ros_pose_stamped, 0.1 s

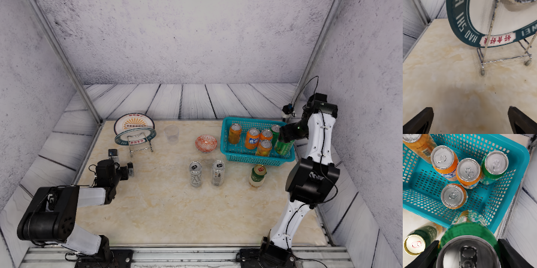R 422 -435 226, 38 12 -92, 28 -96 -2, 66. L 384 329 70, 86 12 -50, 11 -99 -6, 88. Camera -140 -64 884, 66 0 -75, 0 -100 -1
right_pose: {position: {x: 0.4217, y: -0.4349, z: 0.2265}, orientation: {x: -0.970, y: -0.136, z: -0.199, w: 0.036}}
right_gripper: {position: 0.0658}
left_pose: {position: {x: 0.3835, y: 0.3293, z: 0.0701}, orientation: {x: -0.864, y: -0.031, z: -0.499, w: 0.054}}
left_gripper: {position: 0.0882}

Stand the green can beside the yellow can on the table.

right_pose: {position: {x: 0.3760, y: -0.4272, z: 0.2559}, orientation: {x: -0.970, y: -0.074, z: -0.233, w: 0.009}}
right_gripper: {position: 0.0250}
left_pose: {position: {x: 0.3836, y: 0.3295, z: 0.0702}, orientation: {x: -0.864, y: -0.031, z: -0.499, w: 0.055}}
